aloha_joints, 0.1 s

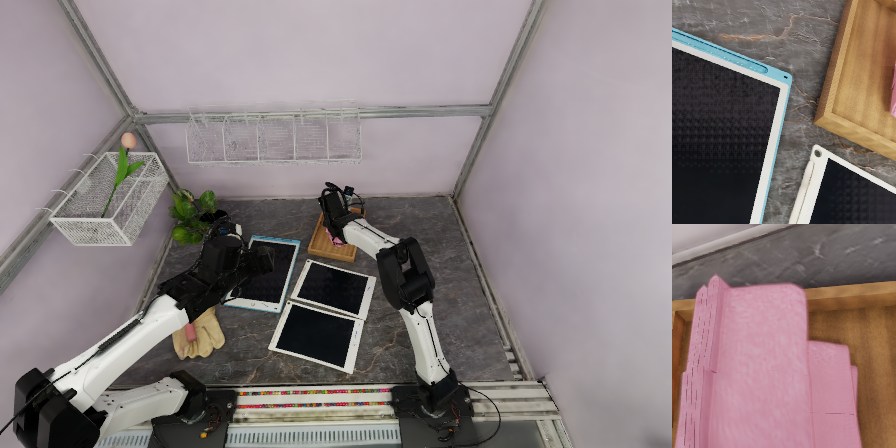R joints 29 129 102 -19 25 37, 553 -86 104, 76 -7 -65, -25 -95 -18, 9. L joints -32 65 51 -23 -14 -34, 320 153 216, 77 -22 -60, 1 -94 35, 90. Camera -121 -61 880, 64 -1 -77, -2 -100 -1
[-0.555, 1.126, 0.890, -0.403, -0.244, -0.598, 1.00, 0.503, 2.246, 1.781, -0.336, 0.438, 0.652, 0.10]

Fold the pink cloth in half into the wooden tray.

[-0.555, 1.126, 0.890, -0.403, -0.244, -0.598, 1.00, 0.511, 2.264, 1.787, -0.337, 0.466, 0.650, 0.00]
